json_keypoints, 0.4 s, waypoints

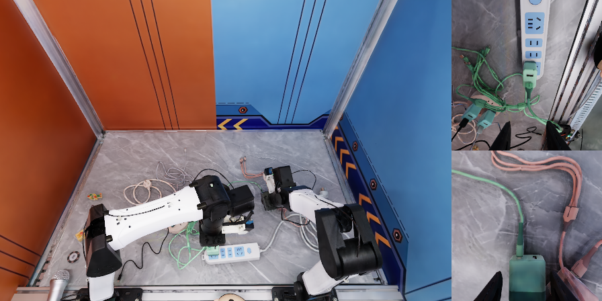R 336 -234 39, 44 15 -88, 28 -96 -2, 51. L 142 -16 175, 4 8 -100, -99 -9 -4, 37. Camera -124 -61 875, 65 0 -76, 0 -100 0
{"right": {"points": [283.0, -251.3, 145.2, 326.5, -199.9, 39.8, 346.1, -267.8, 38.5]}, "left": {"points": [137.7, -25.7, 294.2, 113.4, -18.9, 173.4, 170.6, -13.4, 175.8]}}

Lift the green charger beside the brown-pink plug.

{"right": {"points": [289.6, -243.3, 131.2, 335.3, -192.1, 26.7, 354.4, -259.7, 25.5]}, "left": {"points": [137.7, -26.4, 294.5, 113.2, -20.0, 173.6, 171.0, -14.4, 176.2]}}
